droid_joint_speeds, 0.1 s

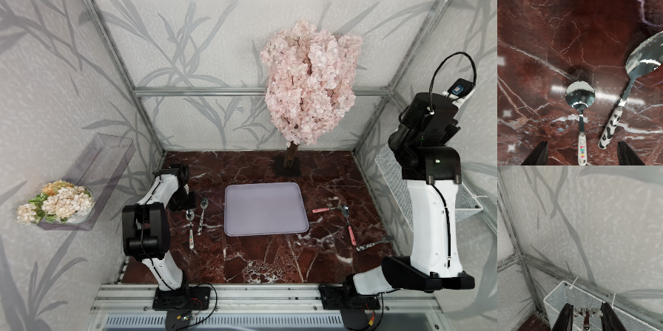R joints 2 87 126 -46 58 7, 328 -440 561, 53 -84 -7, -85 -53 0, 22. L joints 6 102 75 -64 1 -7, 318 332 76, -3 0 -100, 21 -98 0, 58. Camera -101 56 890, 64 0 -77, 0 -100 -1

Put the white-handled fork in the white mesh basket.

[-0.40, 0.07, 0.03, -0.36, -0.16, 0.38, 1.00, 0.00, 0.00, 0.00, 0.00, 0.00, 0.00, 0.38]
